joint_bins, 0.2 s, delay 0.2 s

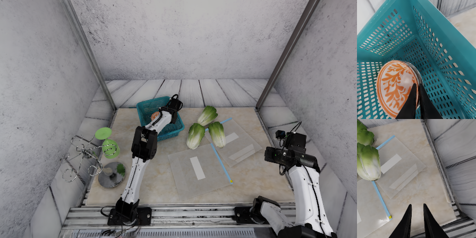R joints -21 53 52 -55 -4 -5, 231 -384 195, 55 -15 -82, -26 -97 0, 24. L joints -23 141 123 -41 -26 -1, 577 149 81, 59 24 -77, -11 -92 -38, 4. Camera -134 73 878, 66 -1 -75, -1 -100 0

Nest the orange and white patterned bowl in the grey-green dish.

128 128 128 128 128 128 63 128 129 131 126 127 128 51
